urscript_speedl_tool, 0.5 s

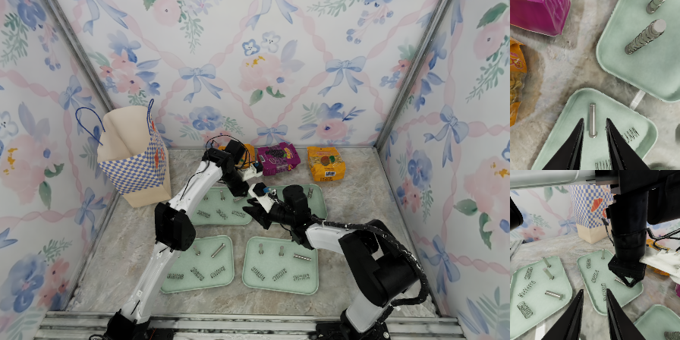R -45 726 459, -86 27 43, 45 2 89, 31. L -74 823 586, 28 95 15, 49 -1 -87, 30. Camera 878, -3 76 64, 100 3 0

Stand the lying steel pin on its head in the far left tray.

speedl(in_tool([0.000, 0.000, 0.000, 0.00, 0.00, 0.00]), a=5) # right
rq_move(171) # right
speedl(in_tool([-0.003, -0.005, 0.031, 0.00, 0.00, 0.00]), a=5) # left
rq_move(170) # left
